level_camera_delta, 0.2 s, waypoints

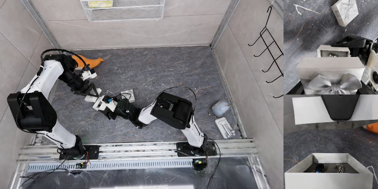R -227 749 349, -89 23 39, 40 0 92, 69. L -277 677 378, 49 86 -16, 80 -51 -32, 73. Camera 829, -2 87 49, 100 2 0

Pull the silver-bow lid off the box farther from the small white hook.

R499498498500499501496 L477500514496480520497
